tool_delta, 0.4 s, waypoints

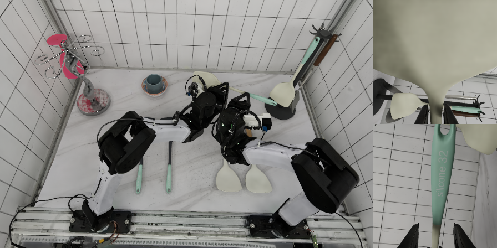R 224 621 502, 50 2 86, 11 99 -8, 34. L 162 632 570, 52 3 85, -8 -99 8, 15. Camera 850, 2 84 54, 100 -2 0

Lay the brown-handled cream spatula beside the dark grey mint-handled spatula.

R527496501494511467501 L539481519518501513485
